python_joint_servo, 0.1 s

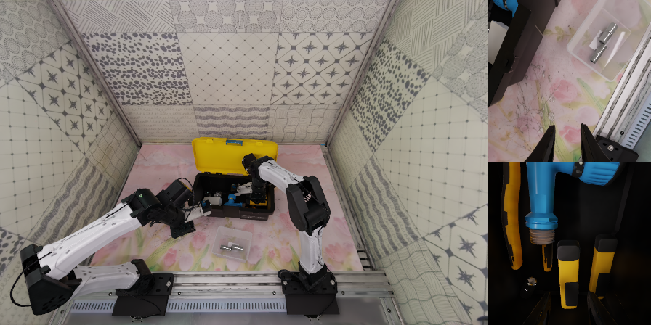R joints 29 114 87 -63 -1 -60, 329 -123 70, 0 3 -100, 100 -4 0, 38. L joints -45 67 62 -68 5 21, 155 128 178, 11 -28 -95, -92 -39 1, 27. Camera -126 -63 882, 64 0 -77, -1 -100 0
right.servo_j([0.500, 1.984, 1.526, -1.092, -0.013, -1.040])
right.gripper.move(0.038)
left.servo_j([-0.787, 1.175, 1.088, -1.195, 0.090, 0.364])
left.gripper.move(0.027)

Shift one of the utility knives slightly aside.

right.servo_j([0.500, 1.998, 1.502, -1.056, -0.014, -1.039])
left.gripper.move(0.026)
